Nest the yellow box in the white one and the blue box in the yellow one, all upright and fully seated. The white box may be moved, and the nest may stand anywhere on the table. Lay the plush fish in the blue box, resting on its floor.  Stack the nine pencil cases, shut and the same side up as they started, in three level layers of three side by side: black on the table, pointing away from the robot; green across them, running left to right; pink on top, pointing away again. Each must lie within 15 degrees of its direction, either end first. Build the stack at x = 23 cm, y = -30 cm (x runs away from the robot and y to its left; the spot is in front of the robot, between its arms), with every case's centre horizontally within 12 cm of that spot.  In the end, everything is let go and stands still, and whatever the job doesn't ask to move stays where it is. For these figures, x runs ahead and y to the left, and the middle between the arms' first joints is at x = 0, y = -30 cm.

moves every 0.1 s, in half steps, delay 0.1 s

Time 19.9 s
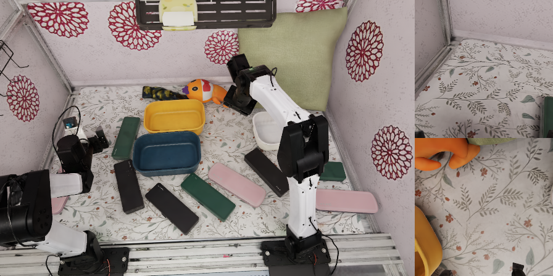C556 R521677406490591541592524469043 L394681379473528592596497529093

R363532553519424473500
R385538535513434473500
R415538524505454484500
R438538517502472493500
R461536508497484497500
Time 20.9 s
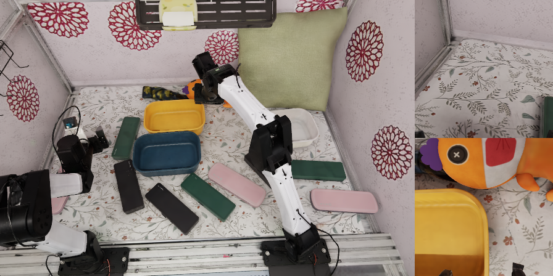C556 R500678415483587547599515507043 L394681379473528592596497529093

R480534498496492499500
R485520498496494501500
R490508501
R495500504
R497494503
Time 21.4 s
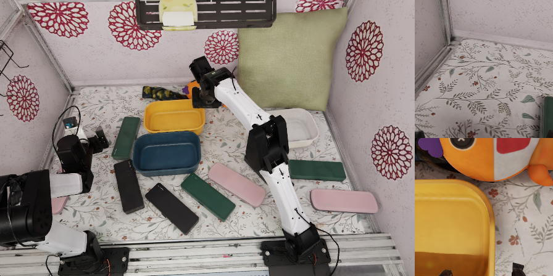C556 R497683414483588543598514510043 L394681379473528592596497529093

R499492504
R499492504
R499492504
R501496502
hold
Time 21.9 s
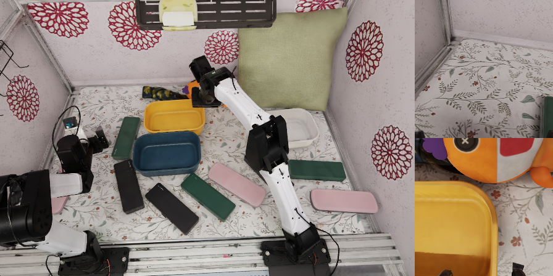C556 R497682415482588545598515510043 L394681379473528592596497529093

hold
R504504499
R504504499
R504504499
R504504499
R501504497
R501504497
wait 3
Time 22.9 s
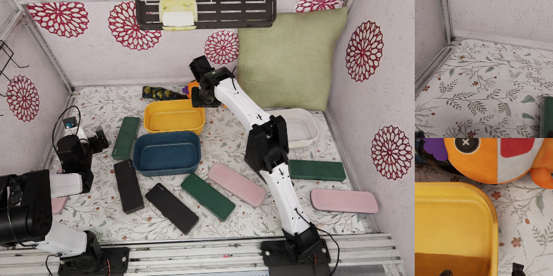C556 R497682415482588544598515510043 L394681379473528592596497529093

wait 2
R502522508495496497500
R503546516491490497500
R497580524493490498500
R498610526495492497500
R501584518500498500500
R500546519505502503500
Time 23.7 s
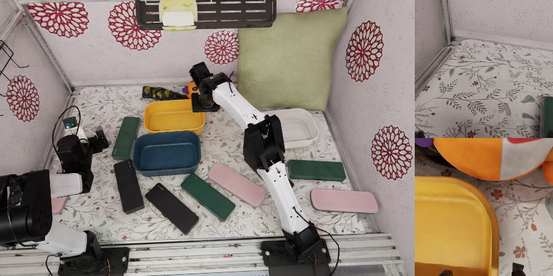C556 R497696416483590539598513512043 L394681379473528592596497529093

R497520518508502504500
R497510518509504503500
R499506511505502503460
R502500506503504501460
R500490506504504501478
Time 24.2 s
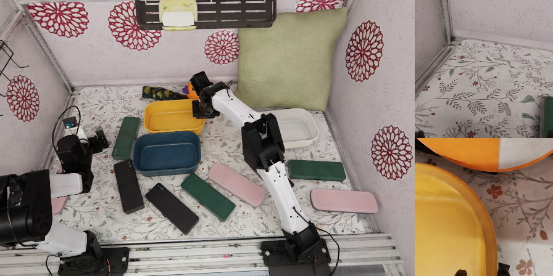C556 R496702417482590540598514511006 L394681379473528592596497529093

R502492506502502499495
R504492505502502499495 L506470500490500507500
R504492505502502499495 L515440500480500517500
R503440503506500500495 L553444496460508533500
R503386503511500501495 L587478490439516548500
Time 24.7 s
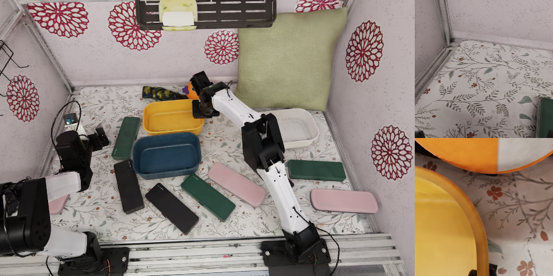C556 R496702417482590540598514511006 L398670381474527593596503527093

R519348494512496505495 L620556482413526558500
R531328486513492509495 L628606475399532565500
R575330485516490512495 L628594473401538566500
R610326497523490514495 L628568473409544564500
R646366497521490512495 L635540471418556554500
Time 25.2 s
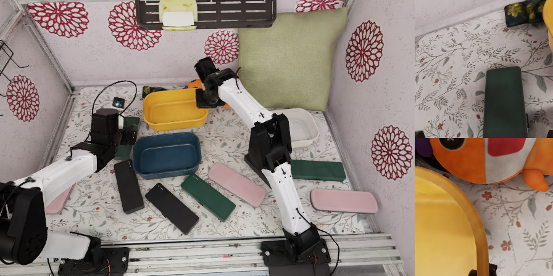C556 R506680415481588543598514514006 L429675383484560578592539489093

R660404497518490511495 L646534465420566546500
R661448486511488507495 L643542448421572541500
R653472480504486505495 L641548434420576539500
R646484472502484506495 L633550415425580536500
R644488466500482506495 L632544407428584533500
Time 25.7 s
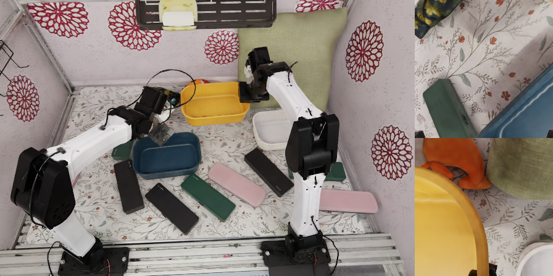C556 R544675412482589542598515511006 L462675381499583555564543436093

R647474474506482506495 L631544395433588527500
R647458488514482504495 L633542388438590521500
R647460488512482505495 L630542378440592514500
R647470480506482505495 L631542374442594509500
R641470475502482506495 L629540368446594502500
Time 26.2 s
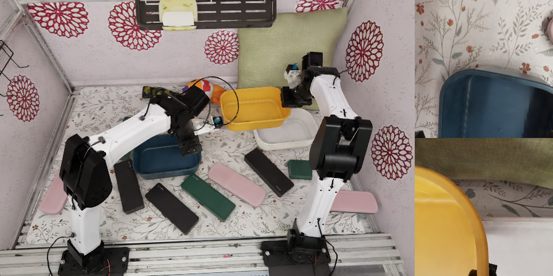C556 R581676408482589541598514511006 L493679366513596525514523404093

R636474479502484506495 L630540364448596495500
R613492480498484507496 L625538361453594489500
R592506478496486508495 L622536366455592484500
R553524490499488509496 L603534380462580485500
R525536501502490508496 L585530396466568485500
